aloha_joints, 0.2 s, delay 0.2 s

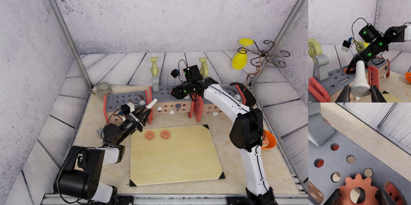R joints 28 131 123 -40 -10 -10, 531 -6 171, 53 44 -72, 64 -77 0, 50. L joints -9 85 21 81 35 -16, 336 149 256, 66 -71 25, -74 -67 8, 26. Camera -125 94 848, 65 2 -76, 1 -100 -2
[-0.154, 1.475, 0.358, 1.415, 0.613, -0.286, 0.28, 0.486, 2.292, 2.155, -0.693, -0.173, -0.171, 0.53]

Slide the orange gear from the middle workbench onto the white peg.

[-0.154, 1.475, 0.358, 1.415, 0.613, -0.286, 0.10, 0.477, 2.269, 2.245, -0.771, -0.362, 0.043, 0.39]
